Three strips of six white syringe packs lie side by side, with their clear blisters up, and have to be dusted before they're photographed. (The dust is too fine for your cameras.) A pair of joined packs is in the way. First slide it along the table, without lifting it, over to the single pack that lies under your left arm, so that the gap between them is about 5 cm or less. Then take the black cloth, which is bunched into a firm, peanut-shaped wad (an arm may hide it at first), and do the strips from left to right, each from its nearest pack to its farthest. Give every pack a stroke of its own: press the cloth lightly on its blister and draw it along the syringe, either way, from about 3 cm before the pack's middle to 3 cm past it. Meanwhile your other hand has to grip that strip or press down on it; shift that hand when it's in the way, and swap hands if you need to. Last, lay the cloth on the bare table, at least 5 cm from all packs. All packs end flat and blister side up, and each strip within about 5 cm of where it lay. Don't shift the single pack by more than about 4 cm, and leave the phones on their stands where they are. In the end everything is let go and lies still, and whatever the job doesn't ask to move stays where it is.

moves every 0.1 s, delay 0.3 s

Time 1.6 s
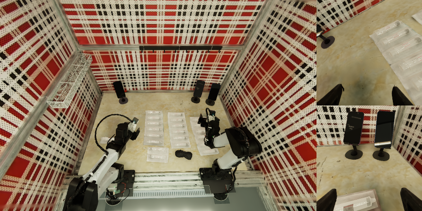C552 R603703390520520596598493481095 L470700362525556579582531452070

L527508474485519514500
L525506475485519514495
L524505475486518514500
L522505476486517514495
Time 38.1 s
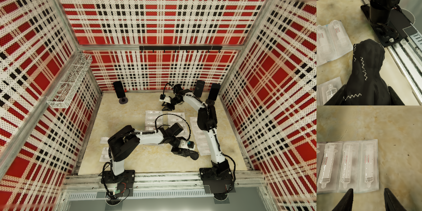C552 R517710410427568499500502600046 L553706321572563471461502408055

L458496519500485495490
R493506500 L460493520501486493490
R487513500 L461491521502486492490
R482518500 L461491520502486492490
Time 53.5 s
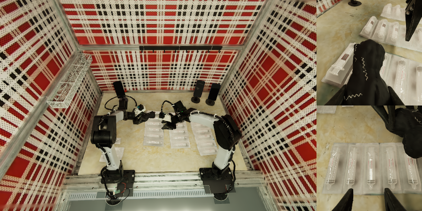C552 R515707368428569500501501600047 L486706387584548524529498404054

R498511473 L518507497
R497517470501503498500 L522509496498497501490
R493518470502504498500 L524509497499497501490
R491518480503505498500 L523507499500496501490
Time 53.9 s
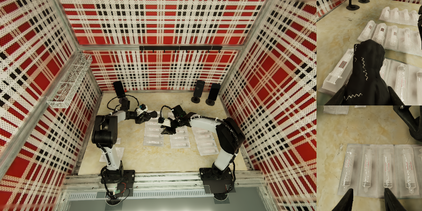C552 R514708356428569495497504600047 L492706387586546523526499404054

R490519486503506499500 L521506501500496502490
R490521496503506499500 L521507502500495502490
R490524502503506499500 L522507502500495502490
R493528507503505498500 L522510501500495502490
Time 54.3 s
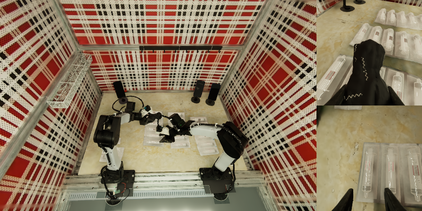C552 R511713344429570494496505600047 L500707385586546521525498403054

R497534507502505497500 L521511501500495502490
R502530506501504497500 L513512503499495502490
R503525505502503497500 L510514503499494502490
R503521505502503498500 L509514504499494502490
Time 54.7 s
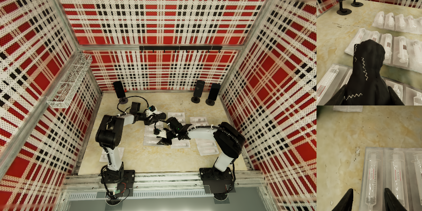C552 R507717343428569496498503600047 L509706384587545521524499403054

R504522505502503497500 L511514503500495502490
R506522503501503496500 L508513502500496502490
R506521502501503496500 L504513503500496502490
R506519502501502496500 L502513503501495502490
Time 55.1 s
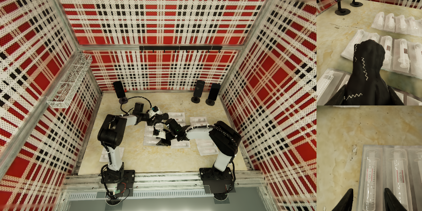C552 R506720343427568497499503600047 L513708384586546521525498403054

R506520502501502496500 L503515503501495502490
R506521502500502496500 L504516501500496502490
R507521502500502496500 L504516502500496502490
R507520502500502496500 L502514502500496502490
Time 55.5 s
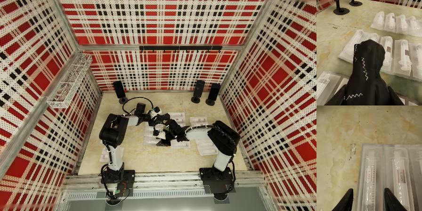C552 R506721344427568498499502600047 L515710384586546522526498403054

R507518501501502496500 L501511502501496502490
R507517501501502496500 L500509502501496502490
R507517501500502496500 L499508502501496502490
R507516501500502496500 L498508501500496502490
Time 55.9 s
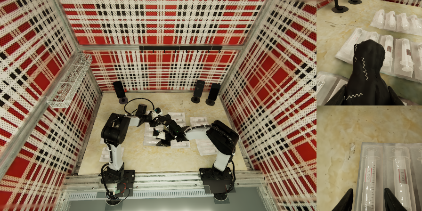C552 R506723344427568498499502600047 L516712384586546522526498403054

R506514501500502496500 L498509501500496502490
R505509502501502498500 L498509501500496502490
R502503503 L499507501500497502490
R500501502 L499504501
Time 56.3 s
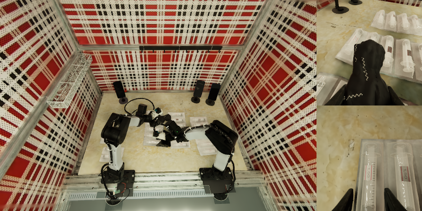C552 R507726343429570498500503600047 L516712384586546523526498404054

L499501502
hold
hold
hold
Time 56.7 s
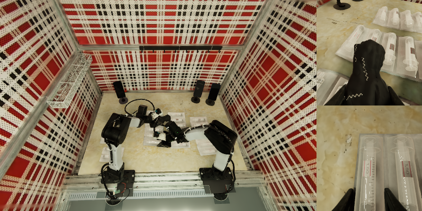C552 R507727344429571500501501600047 L516714384584547525529499404054

hold
R500500500499500500479 L500508499
R500500500499500500479 L500515500499500501490
R500499500499500500489 L499517500
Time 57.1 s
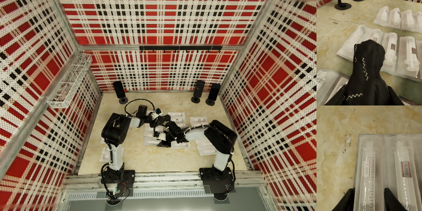C552 R507727344429571500501501600047 L516714385584547525529499404054

R500499499 L498513501
L484508501
L469507500
R500499499500499500506 L457507498
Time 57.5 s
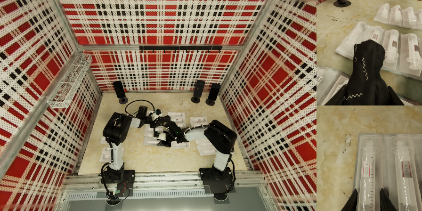C552 R507727344429571500501502600030 L516717385584547525529499404054

L448507498498500503490
L451508494497500504490
L452509490496501504490
L454509488496502503490
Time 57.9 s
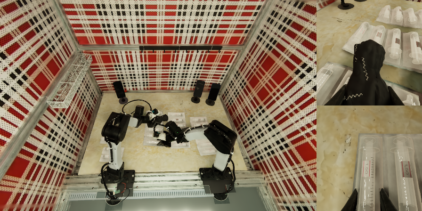C552 R507727344429571500501502600030 L507717387585544527530501404054

L457509487495503503490
L473495494495502503490
L489482501495502504490
L499474503496502503490
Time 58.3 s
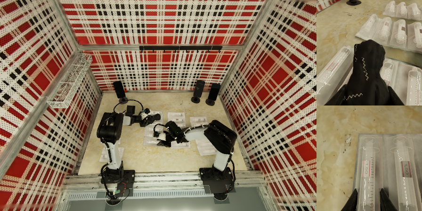C552 R507727344429571499501502600030 L494717388585544528530502405054

L511475513
L523479518
L534484523
L528492519
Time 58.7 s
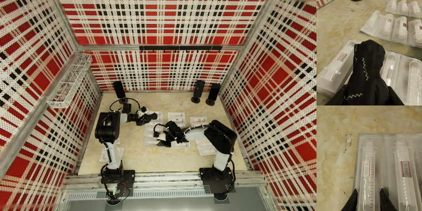C552 R507727344429571499501502600030 L491714391584548526530499405054

L529501514497499500490
L532504509497498500490
L539503510
L531498510
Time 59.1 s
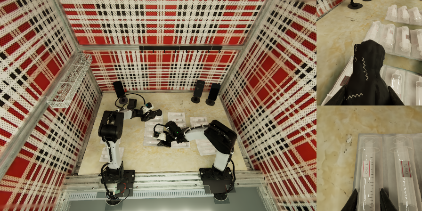C552 R507727344429571499501502600030 L501712396584548524527499404054

L527504510
L525511509502497499490
L518510509502497499490
L511508506
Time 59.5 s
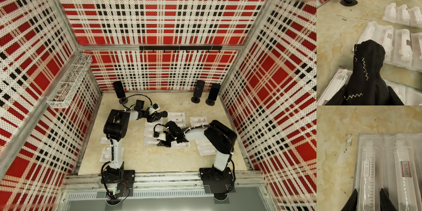C552 R507727344429571499500502600030 L512715395584549521526497404054

L502510504
L483510504
L469508504499498502490
L457508502498499502490
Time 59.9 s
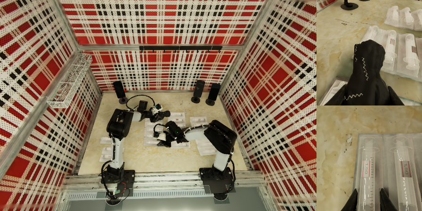C552 R507727344429571499500502600030 L517717397585547524528499404054

L447508500497499502490
L449509496496500503490
L451510492495501504490
L453509489496502504490
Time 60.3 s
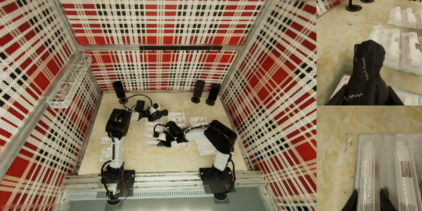C552 R507727344429571499500502600030 L508717400585545527529501404054

L455510490495501504490
L469496497495500504490
L485483503495500504490
L497475506496501504490
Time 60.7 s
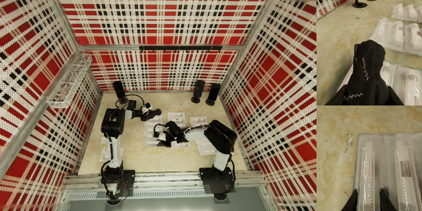C552 R507727343429571499500502600030 L495717400586544526529501404054

L511476514498501503490
L522481519
L533488522
L528497516496500500490
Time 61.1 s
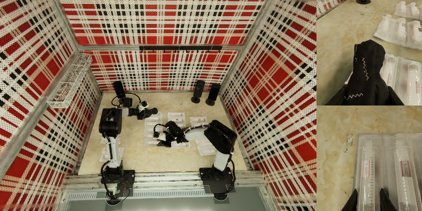C552 R507727343429571499500502600030 L491713404584547526530500405054

L529505510495499500490
L531506507496498500490
L539503509
L531498510
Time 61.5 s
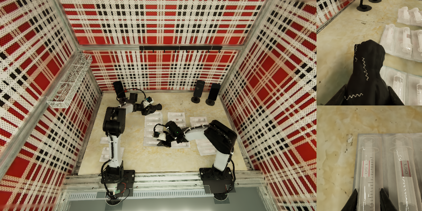C552 R507727343429571499500502600030 L501712408584548524528500404054

L529504508
L525511508
L517510508
L509509507
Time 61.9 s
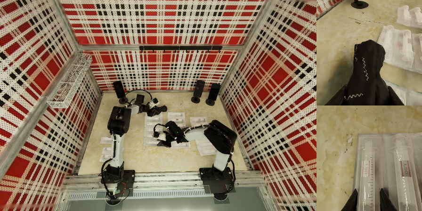C552 R507727343429571499500502600030 L513715408584549522527497404054

L502510504
L485510504
L470509503
L458509501498500502490
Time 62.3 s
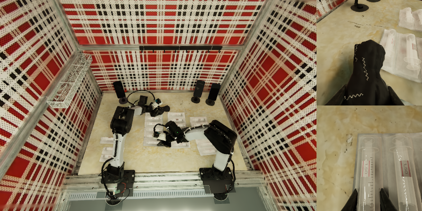C552 R507727344429571499500502600030 L516717410585547525528500404054

L446509501497499502490
L447510497496500502490
L450510493495501502490
L453511490495502503490
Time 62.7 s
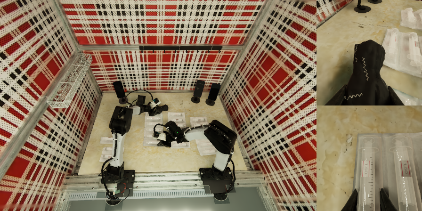C552 R507727344429571499500502600030 L508717413585545527529502404054

L456511490495501503490
L465496490494500504490
L476481490494500504490
L485471490495500504490
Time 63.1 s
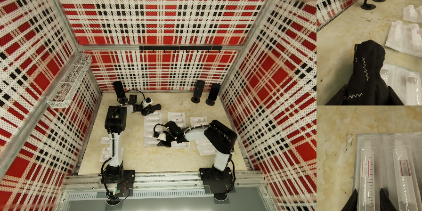C552 R507727344429571499500502600030 L495717413586544527529502404053

L491457485497500503490
L494445482
L495436480
L496450483
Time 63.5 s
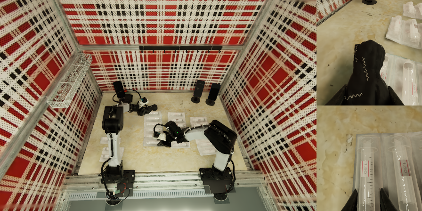C552 R507727344429571499500502600030 L490715411584548524529496404053

R500497500500500500516 L497468472
R500493500500501500516 L498485460
R500490500500500500511 L498490449497500500490
R499490501 L499485462
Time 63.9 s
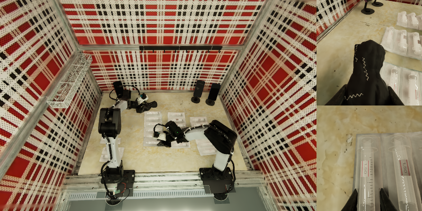C552 R507727344429571499500502600035 L490700408584547526530501404053

R499478501 L500479468504500500490
R499466500 L500481467505499500490
R499455500 L500486458503499500490
R499462500 L501487465
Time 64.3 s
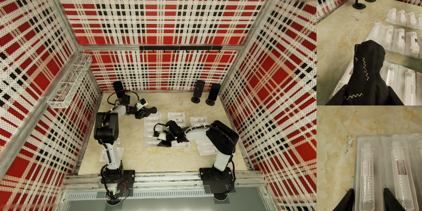C552 R508724344430571499501502600045 L489701394584549524530496405053

R515479501 L502486467503500499490
R532496502496499497500 L502488465503500499490
R544501504496499497500 L503490457
R538502500496498498500 L503489466
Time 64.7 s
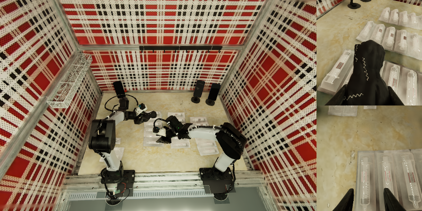C552 R506710345427569502501499600045 L489700382583549526531497405053

R531505503496495499500 L503489467
R527509510496493500500 L502491464502499499490
R529510519496493500500 L502494456
R521509517497494501500 L502493465
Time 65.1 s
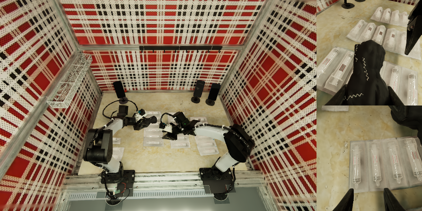C552 R518708351429570504505499600045 L489699370583549526531498405053

R517508517497493501500 L503492467
R517508517497492502500 L504495464
R520509523496492502500 L506498456499499500490
R518509518496493502500 L505497465
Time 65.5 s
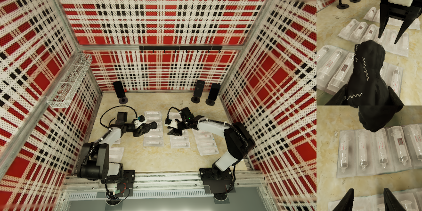C552 R527709359430571505506499600045 L490698358583548528532499405053

R518509516496493502500 L515500474
R518509515496492503500 L524504480497498500490
R520509521495493503500 L532507481497498500490
R518510517495494503500 L525501490499496499490
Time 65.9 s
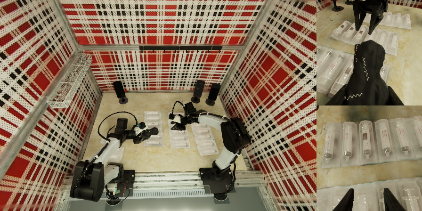C552 R534710370430571504504498600045 L493697346583547528531502405053

R515510511495494503500 L522496503501494499490
R511509505494494503500 L520494509502493499490
R509508505494494504500 L520495509503494499490
R509508505494495504500 L518497509502495499490
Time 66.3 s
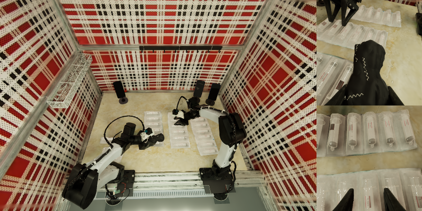C552 R540711380430571504503497600045 L502701339583550524529497404053

R507508501494496504500 L514496510503495498490
R505508498494496504500 L512495509503496498490
R503508497494496504500 L510493507503497498490
R503508499494497504500 L510493506503498498490
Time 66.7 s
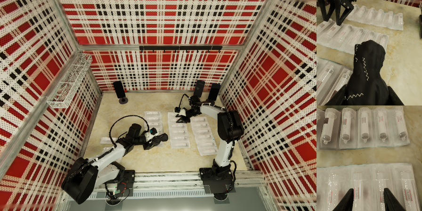C552 R544711385429571503501497600045 L509703339582551525531497405053

R503508499493497504500 L510494506503498498490
R503508499493497504500 L511493506503498498490
R501508497493497504500 L509492506503498498490
R500508494493497504500 L506490506504499498490
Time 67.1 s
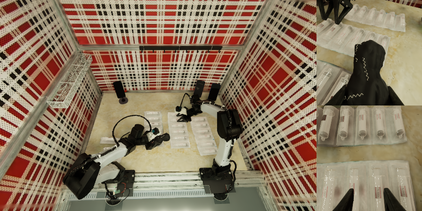C552 R546711387429571502500497600045 L512703340582551526532497405053

R498508491493498504500 L503489507504499498490
R498507491494498504500 L503489506504499498490
R498507492494498504500 L503489506504499498490
R498508492494498504500 L503489506504499498490
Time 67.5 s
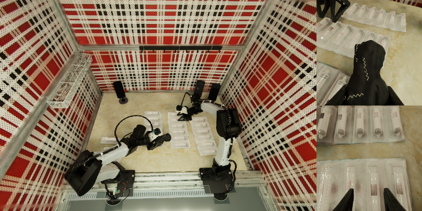C552 R547712388429571501499497600045 L513704340582551526532497405053

R498507493494499503500 L503489505503500498490
R499505495496499502500 L503490504503500498490
R499501497 L503491503
L502493502
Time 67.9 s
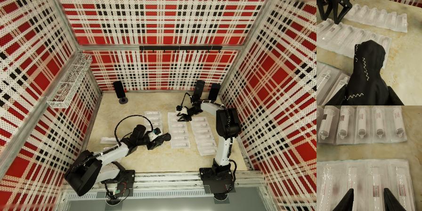C552 R546713387428569498498501600045 L513704340582551528533498406053

L501496501
L500497500
L500498500
hold
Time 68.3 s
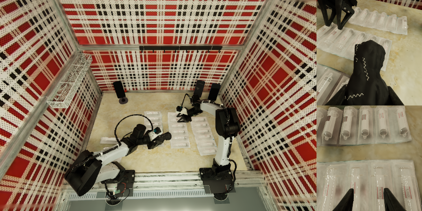C552 R546713386427568496497503600045 L514702341582549528533499406053

hold
hold
R509502512 L515503500
R518503525 L530505500
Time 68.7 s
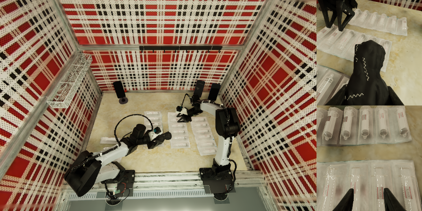C552 R546713386427568496497503600045 L514701341582549529533500406053

R525504535 L541507501
R521503525 L532506506
R519502520499497501500 L531504509500495499490
R518502519498496501500 L534503510501495498490
R521502527498496502500 L541506507500496499490
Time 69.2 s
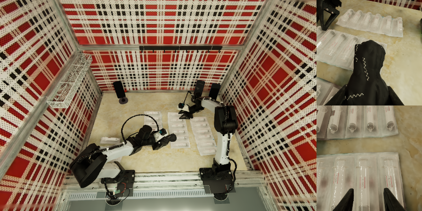C552 R553715398427568500500500600045 L525704339583550525529499404053

R519502518497498501500 L532506507500496499490
R501507503496498501500 L531505508500496499490
R481510491496498501500 L533506508500496499490
R473515490497498501500 L540508506500497500490
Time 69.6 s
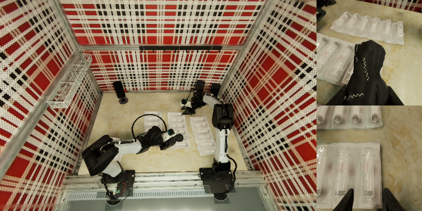C552 R560716408426568499498499600045 L537705340583550525530500404053

R472522491497498501500 L541510505
R482517494 L526509505500497500490
R491516498 L522509506500496500490
R495516498 L520510506499496501490
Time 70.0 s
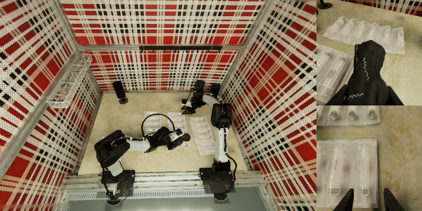C552 R556719406426568496496501600045 L549706341583549526530500405053

R495517497 L523510505499497501490
R495515496 L516509504
R496512496 L510513504
R496510495 L507517505
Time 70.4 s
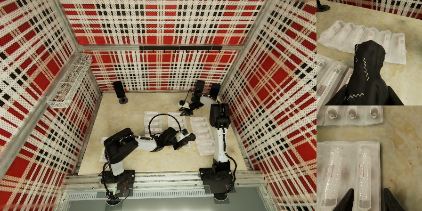C552 R554723407426567497496500600045 L557707342583548528531500405053

R496509495 L508518504
R496509494 L507517503
R496509494 L507514503
R496510494497500500500 L507512504
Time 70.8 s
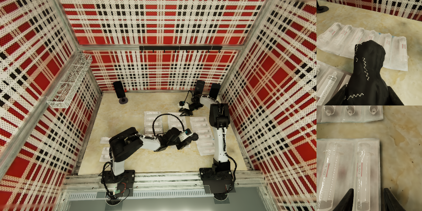C552 R554724407426567497496500600045 L561709343583549528532500405053

R496510494497500500500 L507512504
R496509494497500500500 L506513503
R496508494 L503512502
R496507494 L501510501
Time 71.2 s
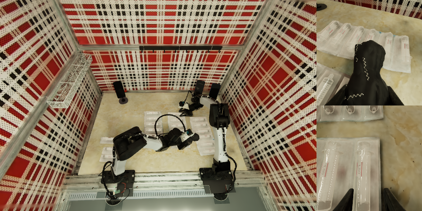C552 R554725407426567497496500600045 L563711343583549528532500405053

R496507494 L500509501
R496506495 L500509501
R496504496 L500509501
R497502498 L500509501
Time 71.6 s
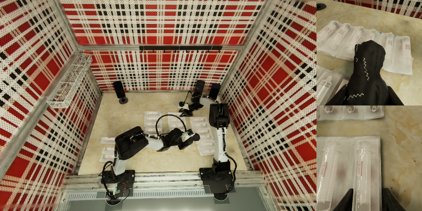C552 R554726407426568496496501600045 L564712344583549528532500405053

R499501499 L499508501
L499505500
hold
hold
